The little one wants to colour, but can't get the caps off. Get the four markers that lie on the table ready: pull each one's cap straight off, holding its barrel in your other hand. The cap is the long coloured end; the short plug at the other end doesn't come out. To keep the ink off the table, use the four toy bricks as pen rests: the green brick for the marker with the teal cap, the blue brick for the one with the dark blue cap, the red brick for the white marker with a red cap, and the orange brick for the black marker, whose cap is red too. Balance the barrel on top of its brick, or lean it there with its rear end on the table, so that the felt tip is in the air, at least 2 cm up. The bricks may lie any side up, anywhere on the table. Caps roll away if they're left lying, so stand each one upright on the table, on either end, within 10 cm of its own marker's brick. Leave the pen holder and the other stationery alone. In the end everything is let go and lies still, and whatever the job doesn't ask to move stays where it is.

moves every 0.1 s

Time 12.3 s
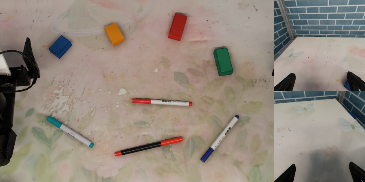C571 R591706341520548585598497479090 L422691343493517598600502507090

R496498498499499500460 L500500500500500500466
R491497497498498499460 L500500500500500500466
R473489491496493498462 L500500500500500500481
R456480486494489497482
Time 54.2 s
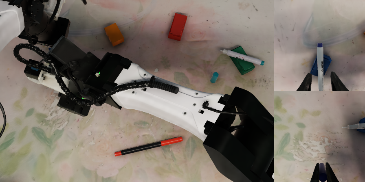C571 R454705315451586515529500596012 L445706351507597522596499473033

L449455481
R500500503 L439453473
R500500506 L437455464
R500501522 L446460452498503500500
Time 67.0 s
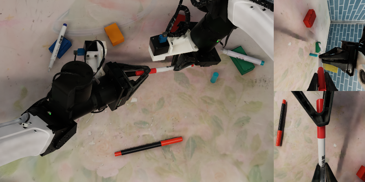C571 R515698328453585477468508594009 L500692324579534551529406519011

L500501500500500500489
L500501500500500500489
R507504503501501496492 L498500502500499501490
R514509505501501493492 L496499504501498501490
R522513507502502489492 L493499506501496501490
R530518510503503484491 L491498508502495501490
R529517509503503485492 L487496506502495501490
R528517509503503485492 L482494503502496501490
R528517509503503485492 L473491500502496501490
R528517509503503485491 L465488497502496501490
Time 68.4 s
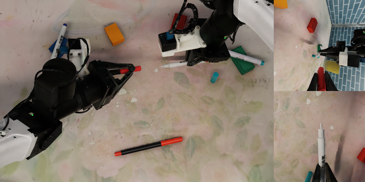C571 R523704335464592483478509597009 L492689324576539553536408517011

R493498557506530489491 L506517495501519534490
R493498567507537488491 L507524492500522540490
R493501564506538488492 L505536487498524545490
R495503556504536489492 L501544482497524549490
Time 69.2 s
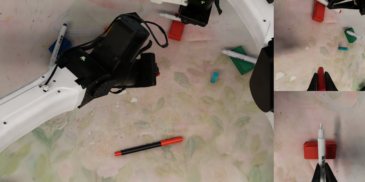C571 R523708363478597505528501596009 L504696325549581531587453486011

R494508500501503499492 L484532486498521547490
R492503502 L481528487498519544490
R492499503503501500491 L478521487497513534490
R492499502 L477515489497509525490
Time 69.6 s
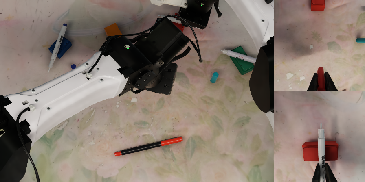C571 R523710363479598504530502595009 L506703323520594526594489467011

R492499502 L477510490497505517490
R492499501 L481507493497503512490
R493499501 L486505495498502509490
R496499501 L489505495498501507490
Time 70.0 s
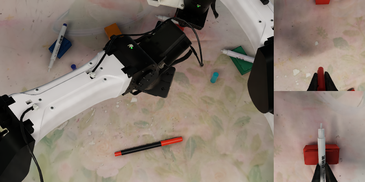C571 R521711363479598506530501595009 L503704323514596526594496465011

R498498501 L489505495498501506490
R500498502 L491505495498501505490
R501498501 L494504496498501503490
R501498500 L497503498
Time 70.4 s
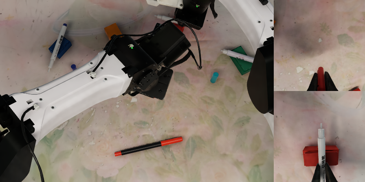C571 R521711363479598506531500595009 L501705322510597524593500464011

R501498500 L499502499
R501498500
R501497500
R500497500
R501498500
R500498500
R500497500
R500497500
R500497500
R500497500
R500497500
R500498500
R500498500
R500498500
R500498500
R500498500
R500498500
R500499500
R499500501501500501491
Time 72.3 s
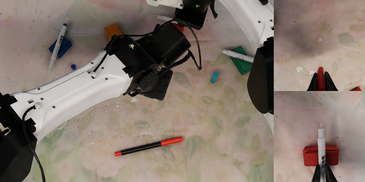C571 R521711363479598506531500595009 L501705321509597524593500464011

R500502501
R499504501
R499504502501500501525
R498502503501500501525
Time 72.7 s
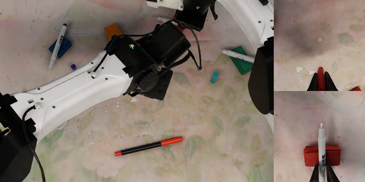C571 R521711363480598506531501595023 L501705321509597524593500464011

R498501503501500501520
R498500503
R498500503
R498500503
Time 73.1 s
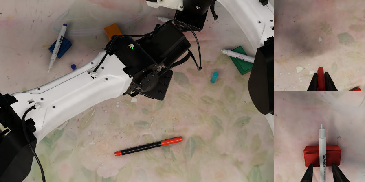C571 R521711363480598506531501595033 L501705321509597524593500464011

R499494503
R500487502
R502478501
R504472498
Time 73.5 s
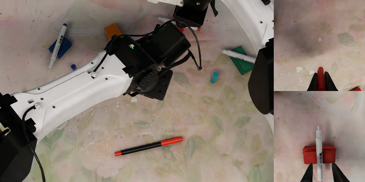C571 R521707364478597509531498595033 L501705321509597524593500464011

R513476489
R521482482
R541484469497499499500
R556483463
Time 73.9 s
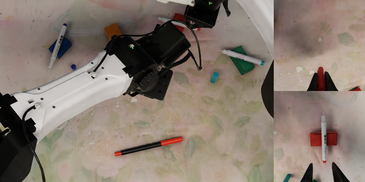C571 R529701357480598506532500595033 L501705321509597524593500464011

R565482460 L502499504
R565479463502497502500 L504498508
R557482467502496502500 L513497527
R550487468501495502500 L520499542
